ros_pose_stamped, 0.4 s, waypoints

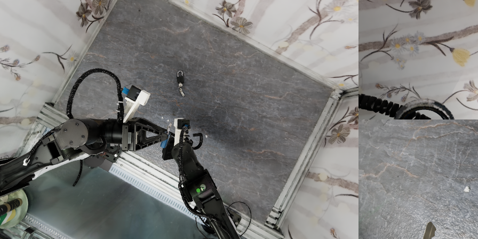R 198 53 194, 27 68 -68, 50 -70 -51, 17. L 206 54 430, 43 -90 3, -19 -6 98, 37. Camera 234 31 920, 5 2 -100, 48 -87 1
right_pose: {position: {x: 0.1977, y: 0.0534, z: 0.1939}, orientation: {x: -0.896, y: -0.195, z: -0.222, w: 0.331}}
right_gripper: {position: 0.0172}
left_pose: {position: {x: 0.2060, y: 0.0544, z: 0.4295}, orientation: {x: 0.691, y: 0.083, z: 0.226, w: 0.681}}
left_gripper: {position: 0.0369}

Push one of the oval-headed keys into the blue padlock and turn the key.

right_pose: {position: {x: 0.1627, y: 0.0340, z: 0.2639}, orientation: {x: -0.848, y: -0.155, z: -0.245, w: 0.445}}
right_gripper: {position: 0.0000}
left_pose: {position: {x: 0.2059, y: 0.0544, z: 0.4308}, orientation: {x: 0.692, y: 0.084, z: 0.225, w: 0.681}}
left_gripper: {position: 0.0248}
